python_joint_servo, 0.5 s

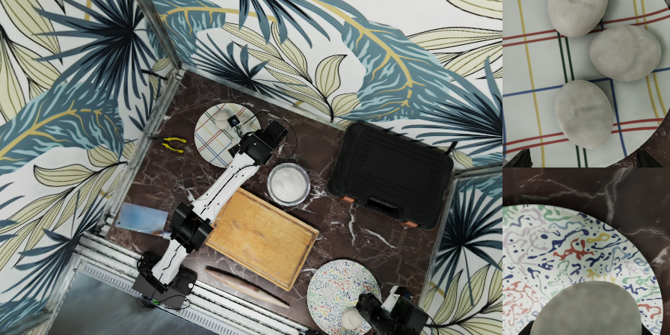R joints -5 68 42 -55 5 16, 202 -335 68, 12 -8 -99, -37 -93 3, 60. L joints -15 140 129 -71 -25 -73, 509 244 75, 22 36 -90, 86 -51 1, 78. Camera 331 141 909, 14 6 -99, 42 -91 0
right.servo_j([-0.094, 1.191, 0.729, -0.965, 0.086, 0.279])
right.gripper.move(0.060)
left.servo_j([-0.260, 2.444, 2.251, -1.235, -0.429, -1.279])
left.gripper.move(0.078)

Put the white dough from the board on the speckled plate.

right.servo_j([-0.157, 1.202, 0.615, -0.812, 0.056, 0.193])
right.gripper.move(0.049)
